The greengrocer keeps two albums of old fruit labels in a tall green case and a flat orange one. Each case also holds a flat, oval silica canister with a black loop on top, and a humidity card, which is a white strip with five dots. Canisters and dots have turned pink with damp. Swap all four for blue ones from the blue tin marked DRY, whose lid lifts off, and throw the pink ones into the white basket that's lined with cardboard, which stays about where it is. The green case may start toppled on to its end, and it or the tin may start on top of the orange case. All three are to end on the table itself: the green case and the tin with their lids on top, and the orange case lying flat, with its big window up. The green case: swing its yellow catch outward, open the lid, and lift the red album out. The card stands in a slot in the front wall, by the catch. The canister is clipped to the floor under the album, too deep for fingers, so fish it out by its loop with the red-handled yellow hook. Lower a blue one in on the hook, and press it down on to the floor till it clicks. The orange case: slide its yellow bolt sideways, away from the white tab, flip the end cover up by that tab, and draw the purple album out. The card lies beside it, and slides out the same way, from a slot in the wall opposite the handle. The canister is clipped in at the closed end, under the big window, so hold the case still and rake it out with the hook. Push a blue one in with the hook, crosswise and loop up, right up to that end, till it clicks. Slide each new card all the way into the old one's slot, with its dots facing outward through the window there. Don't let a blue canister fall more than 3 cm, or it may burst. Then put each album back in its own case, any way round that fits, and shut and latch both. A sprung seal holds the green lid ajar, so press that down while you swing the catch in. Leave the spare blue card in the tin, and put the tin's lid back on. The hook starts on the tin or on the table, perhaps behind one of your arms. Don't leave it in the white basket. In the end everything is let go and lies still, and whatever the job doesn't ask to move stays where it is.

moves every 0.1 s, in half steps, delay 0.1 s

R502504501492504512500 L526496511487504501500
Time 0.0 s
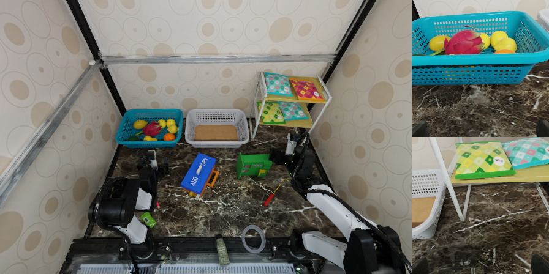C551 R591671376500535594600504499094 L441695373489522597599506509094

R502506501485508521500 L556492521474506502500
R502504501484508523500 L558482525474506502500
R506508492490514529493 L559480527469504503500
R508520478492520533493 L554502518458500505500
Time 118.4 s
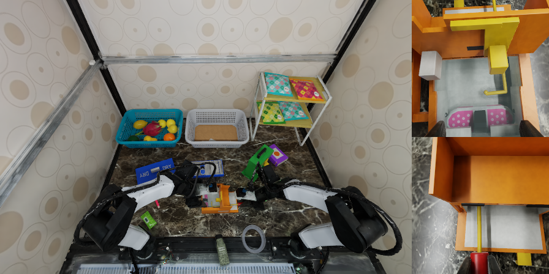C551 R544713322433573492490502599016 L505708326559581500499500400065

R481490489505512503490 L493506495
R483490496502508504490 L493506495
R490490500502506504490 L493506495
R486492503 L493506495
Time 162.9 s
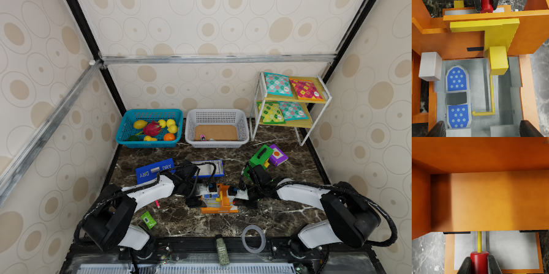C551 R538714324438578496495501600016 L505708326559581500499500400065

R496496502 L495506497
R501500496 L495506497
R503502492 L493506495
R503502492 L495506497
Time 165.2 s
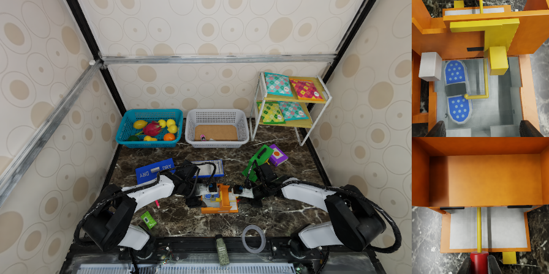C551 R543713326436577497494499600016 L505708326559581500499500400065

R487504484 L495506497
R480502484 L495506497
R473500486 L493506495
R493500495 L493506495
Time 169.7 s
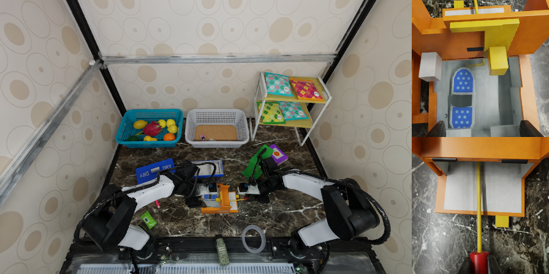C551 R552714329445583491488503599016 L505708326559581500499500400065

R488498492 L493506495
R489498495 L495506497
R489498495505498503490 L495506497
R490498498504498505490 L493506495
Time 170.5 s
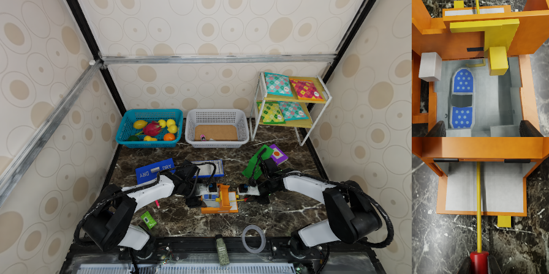C551 R552714328445583492489502599015 L505708326559581500499500400065

R490498498 L495506497
R497496501 L495506497
R505496503 L493506495
R509494508 L495506497
R514494512 L495506497
R509494518 L495506497
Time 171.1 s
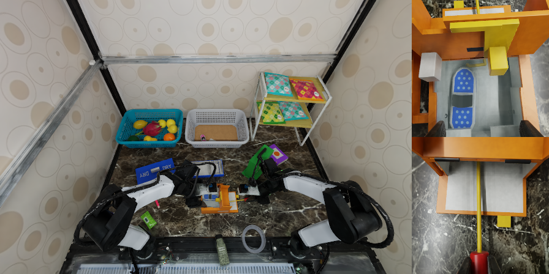C551 R552714328444583493488501599015 L505708326559581500499500400065

R509498526 L495506497
R506498531 L495506497
R507498532 L495506497
R508498520 L495506497
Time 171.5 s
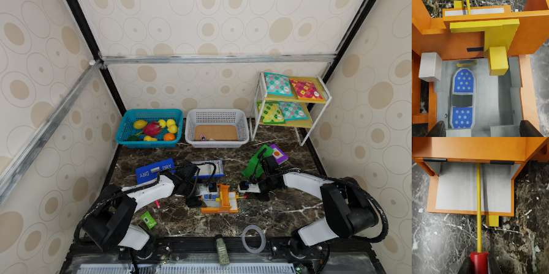C551 R552713332442581493487500599016 L505708326559581500499500400065

R509500511 L495506497
R502500501 L493506495
R491500499495498497490 L495506497
R490500493 L495506497
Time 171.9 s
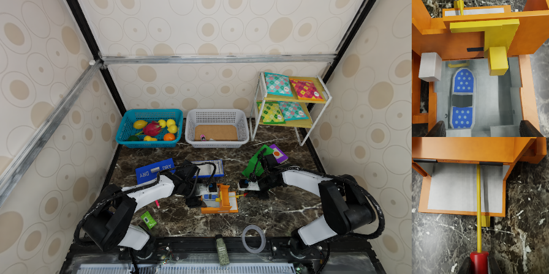C551 R552713334442581493487499599016 L505708326559581500499500400065

R491500489 L495506497
R491500482 L495506497
R490498479 L495506497
R491498474 L495506497
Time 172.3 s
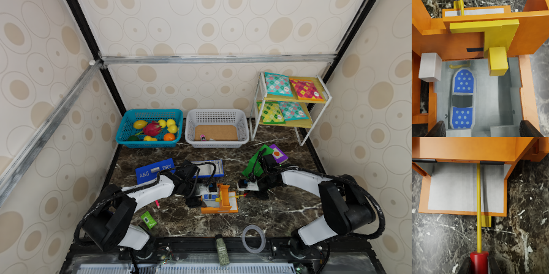C551 R552713333444583493488500599016 L505708326559581500499500400065

R491498472 L493506495
R489498473 L495506497
R489496478 L495506497
R491494484 L495506497
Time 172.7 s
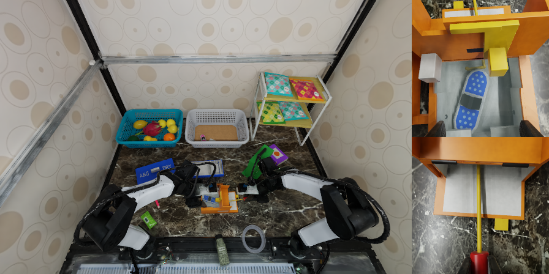C551 R551714329445583491486501599016 L505708326559581500499500400065

R495494487499506504490 L495506497
R500496486499508502490 L495506497
R500498483499508502490 L495506497
R499500484497508501490 L495506497
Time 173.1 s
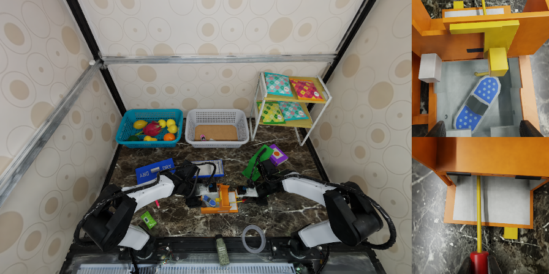C551 R549713326443582492486500599016 L505708326559581500499500400065

R497500486498508499490 L495506497
R498500489498508499490 L495506497
R498500489498510499490 L495506497
R498502492499510497490 L495506497
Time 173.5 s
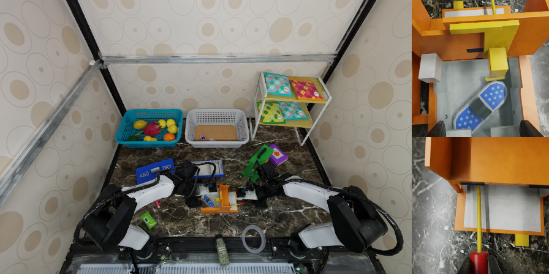C551 R548713323442581492487501599016 L505708326559581500499500400065

R498504492499512497490 L495506497
R499504497501514496490 L495506497
R501504506501516496490 L495506497
R505504511502514494490 L495506497
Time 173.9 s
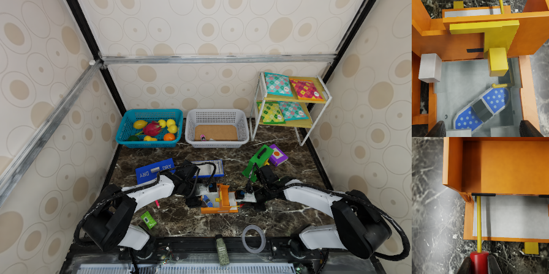C551 R546712320441580492489501599016 L505708326559581500499500400065

R508506513502512494490 L495506497
R511506512502510494490 L495506497
R512506511502508494490 L495506497
R512506511503508492490 L495506497
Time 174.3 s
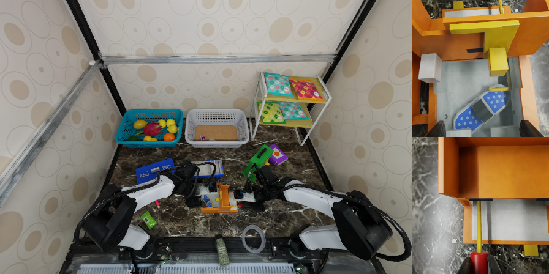C551 R545712321440580493492502600015 L505708326559581500499500400065

R513506509503506492490 L495506497
R512506508503506495490 L495506497
R510504507503504495490 L495506497
R508506503 L495506497
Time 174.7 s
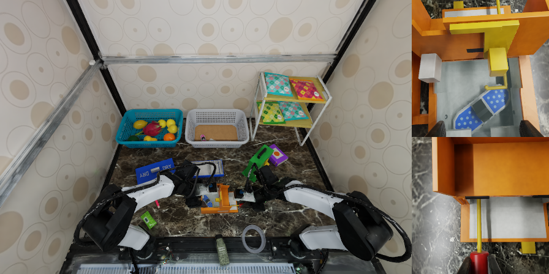C551 R545712321441581495493501600015 L505708326559581500499500400065

R506504502 L495506497
R506506502 L495506497
R506506502 L495506497
R506504502 L495506497
R504504501 L495506497
R504504501 L495506497
R504504501 L495506497
R504504501 L493506495
R504504501 L495506497
R504504501 L495506497
R504504501 L495506497
R504504501 L495506497
R503504499 L495506497
R503504499 L495506497
R503504499 L495506497
R503504499 L495506497
R509504501 L495506497
R515502503 L495506497
R520502502 L495506497
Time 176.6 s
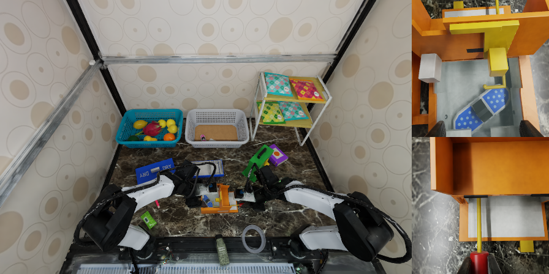C551 R546712322441581496494500600016 L505708326559581500499500400065

R517502500 L495506497
R500500493495494507490 L495506497
R494502491496494509490 L495506497
R492502490494494508490 L495506497
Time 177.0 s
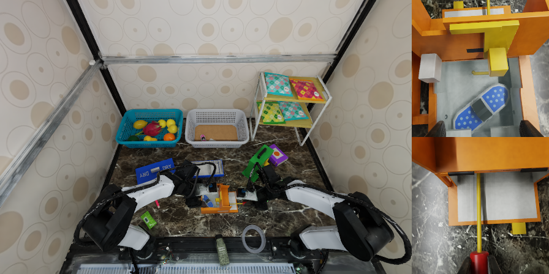C551 R550714324445584499497499600016 L505708326559581500499500400065

R492500487495494507490 L495506497
R492500487495494507490 L495506497
R492500487495496507490 L495506497
R492500487495496507490 L495506497
R492500487495496507490 L495506497
R492500487495496507490 L493506495
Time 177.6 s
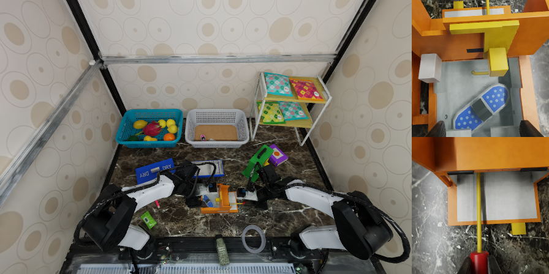C551 R550714324445583499496499600016 L505708326559581500499500400065

R494498488495496507490 L495506497
R494498488497496505490 L495506497
R495498489497496505490 L495506497
R496496492 L495506497
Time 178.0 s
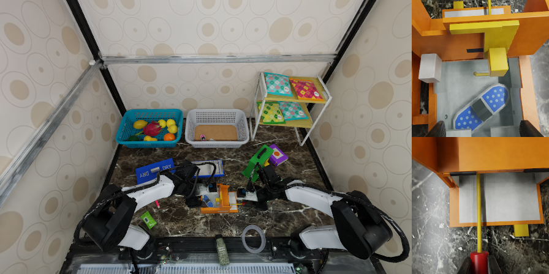C551 R549715323444583498496500600016 L505708326559581500499500400065

R496496495 L495506497
R497496498 L495506497
R496496499 L495506497
R497496501 L495506497
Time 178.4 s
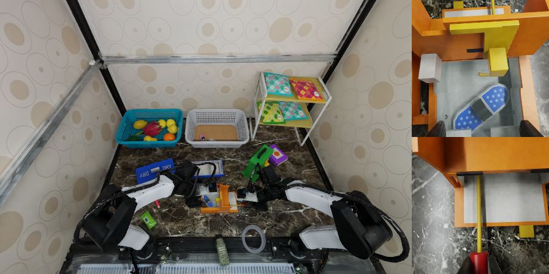C551 R549715322443582496495501600016 L505708326559581500499500400065

R496496502 L495506497
R496496502 L495506497
R497496505 L495506497
R498496503 L495506497
R497496505 L495506497
R497496505 L495506497
R498496503 L495506497
R498496503 L495506497
R498496503 L495506497
R498496503 L495506497
R498496503 L493506495
R489496505 L495506497
R483494507 L495506497
R479494510 L495506497
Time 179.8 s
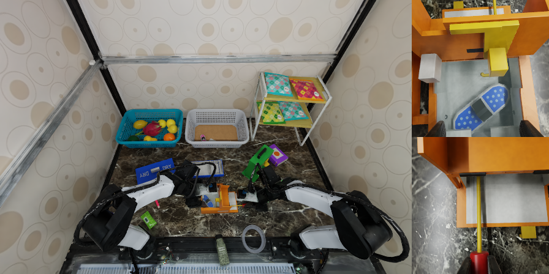C551 R549715322443582495494502600016 L505708326559581500499500400065

R473494511 L495506497
R470492516503504502490 L495506497
R474490516506504502490 L495506497
R474490521506506502490 L495506497
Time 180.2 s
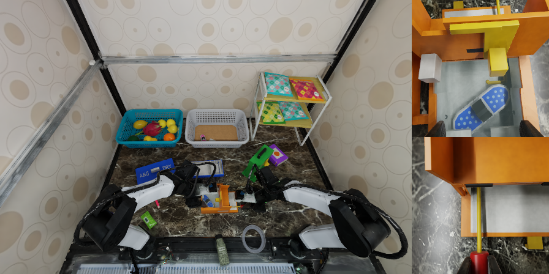C551 R546715320442582493493503600016 L505708326559581500499500400065

R472490522507506500490 L495506497
R474490523507506500490 L495506497
R476490527507506500490 L495506497
R475490529508506498490 L495506497
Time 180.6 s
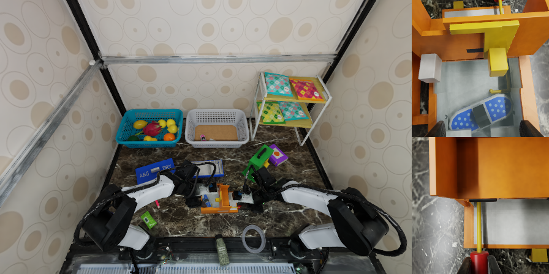C551 R544715320442581493493504600016 L505708326559581500499500400065

R478492528508506498490 L495506497
R476490527510504500490 L495506497
R476490527510506500490 L495506497
R475490529510504500490 L495506497
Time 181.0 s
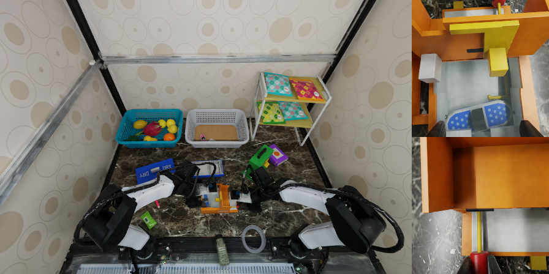C551 R542715320442581492493504600016 L505708326559581500499500400065

R480490530510506500490 L495506497
R484490530509506501490 L495506497
R488490528509506501490 L495506497
R489490526510504500490 L495506497
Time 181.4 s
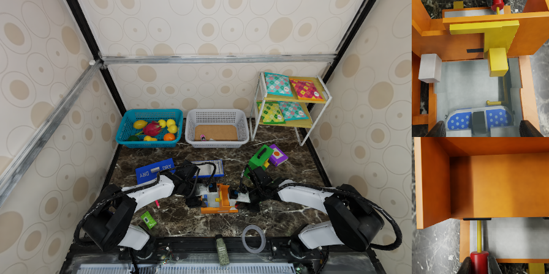C551 R541715321442581493493504600015 L505708326559581500499500400065

R490490525510504500490 L495506497
R490490525510504500490 L495506497
R491492520507504500490 L495506497
R494496513 L495506497
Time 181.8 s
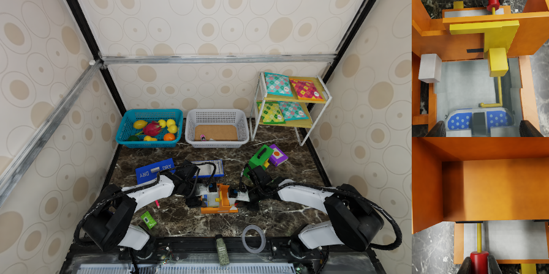C551 R540714322442582495494502600015 L505708326559581500499500400065

R494496508 L495506497
R495496507 L495506497
R494496505 L495506497
R494496505 L495506497
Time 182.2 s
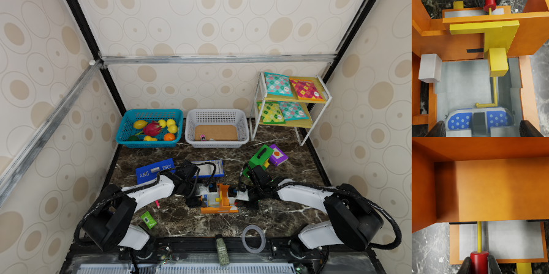C551 R540714323443582496495501600015 L505708326559581500499500400065

R495496504 L495506497
R495496504 L495506497
R495496504 L495506497
R495496504 L493506495
R495496504 L495506497
R495496504 L495506497
R495496504 L495506497
R495496504 L495506497
R495496504 L495506497
R525494505 L495506497
R556494507 L495506497
R571494506 L495506497
R590498489 L495506497
R594508463492490494490 L495506497
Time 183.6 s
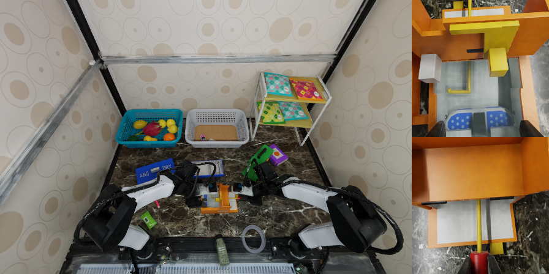C551 R545712330440580504500495600015 L505708326559581500499500400065

R593516450486488493490 L495506497
R570518448486488493490 L495506497
R561520447483490493490 L493506495
R554516447483490493490 L495506497
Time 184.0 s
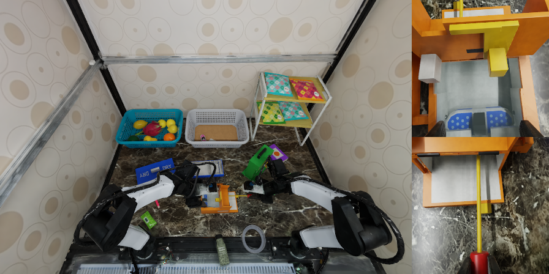C551 R556711332440580505499493600015 L505708326559581500499500400065

R552514446482492495490 L493506495
R545512446481492496490 L493506495
R535510446481492499490 L495506497
R529508447481492499490 L493506495
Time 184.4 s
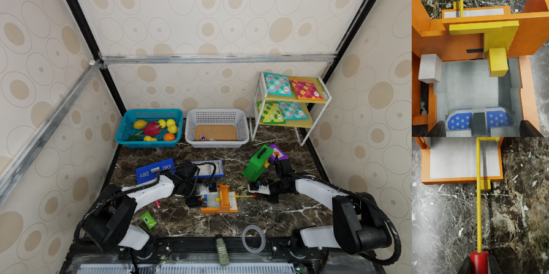C551 R563712332442581505498492600016 L505708326559581500499500400065

R525508447481492499490 L495506497
R524508448480492501490 L493506495
R524508448478494500490 L493506495
R520508446477494501490 L493506495
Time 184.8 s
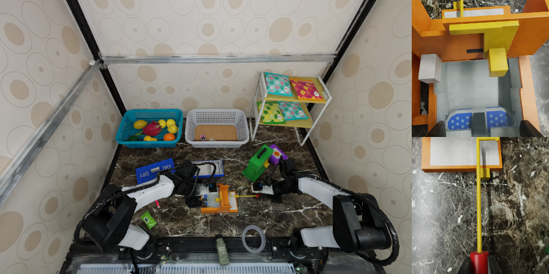C551 R567712332442582506497491600016 L505708326559581500499500400065

R511508445477494501490 L493506495
R507508441477494501490 L493506495
R503508443477496501490 L495506497
R503508443477496501490 L493506495
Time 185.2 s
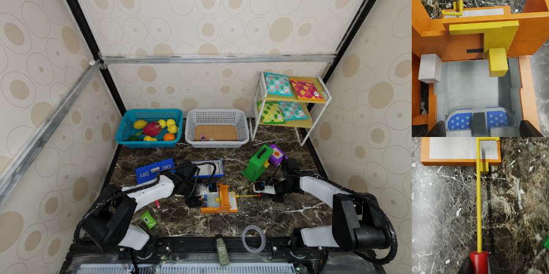C551 R568712333443582506496490599016 L505708326559581500499500400065

R501508445477496501490 L493506495
R501508445477496501490 L493506495
R502508448477498501490 L493506495
R503508453480498501490 L493506495
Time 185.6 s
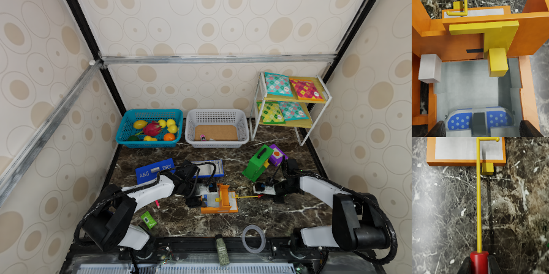C551 R568712331442582504495492600016 L505708326559581500499500400065

R503508461483500500490 L495506497
R502508470486500500490 L493506495
R502504480490500500490 L493506495
R501502491 L493506495
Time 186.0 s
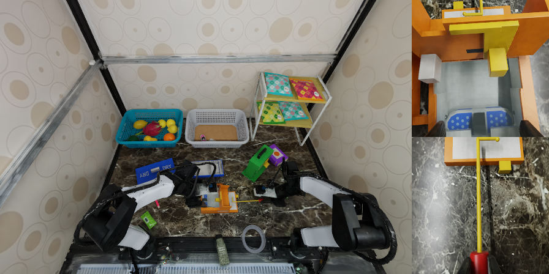C551 R568713327442581498494499600016 L505708326559581500499500400065

L495506497
L495506497
R530498502502506497490 L495506497
R560494505505510496490 L493506495
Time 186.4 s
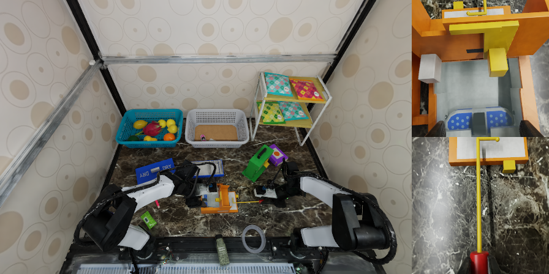C551 R569713326442581497495500600016 L505708326559581500499500400065

R565494504506510495490 L495506497
R555480501502518490490 L495506497
R545468502499526484490 L495506497
R542460502494536481490 L493506495
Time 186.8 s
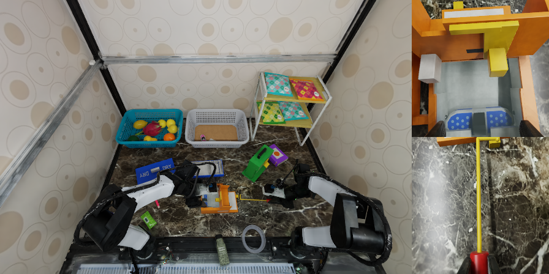C551 R578711326442582504506499600016 L505708326559581500499500400065

R544460506489546478490 L493506495
R542464510484552477490 L495506497
R542468510483556479490 L493506495
R542472510482560480490 L493506495
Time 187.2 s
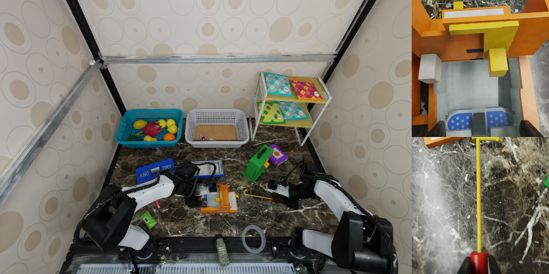C551 R582706326449585511524502597016 L505708326559581500499500400065

R541472511484562481490 L493506495
R541474514486562481490 L493506495
R540474516488564479490 L495506497
R539476517489564480490 L493506495
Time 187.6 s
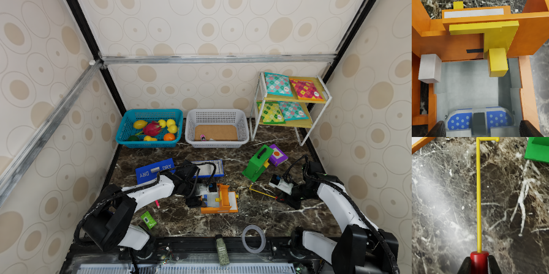C551 R585703326458589515549509587016 L505708326559581500499500400065

R540476520491564482490 L495506497
R537476523495564482490 L493506495
R537476523495564482490 L493506495
R538474526500564483490 L493506495
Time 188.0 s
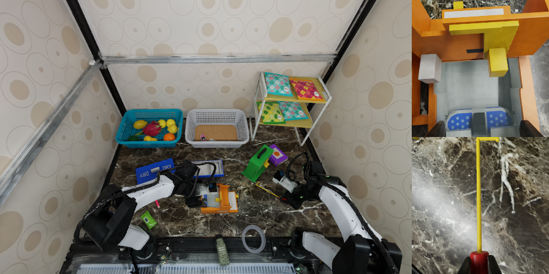C551 R589701325467593518572512568016 L505708326559581500499500400065

R539474527501566481490 L493506495
R538476529503566482490 L495506497
R537476531504566483490 L495506497
R539478532507566483490 L493506495
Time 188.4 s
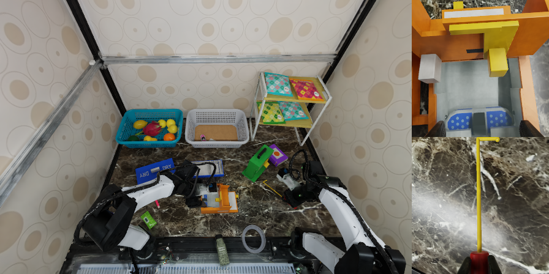C551 R591700325478595520589511545016 L505708326559581500499500400065

R538476533510566482490 L493506495
R538476536513566482490 L495506497
R540478537514568483490 L495506497
R540478540517568483490 L495506497
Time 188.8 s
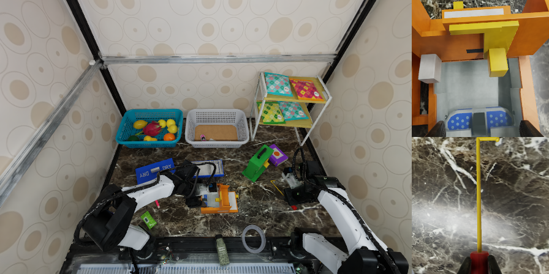C551 R594701325488597520598508519016 L505708326559581500499500400065

R541480543520568482490 L493506495
R540480545521568483490 L493506495
R540482545523568484490 L495506497
R540486545524568483490 L493506495
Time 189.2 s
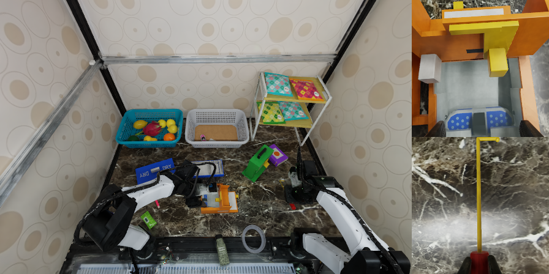C551 R597701326499598522599503490016 L505708326559581500499500400065

R538490543524568483490 L495506497
R539494542523568482490 L495506497
R540498540523568482490 L495506497
R542498541525568481490 L493506495
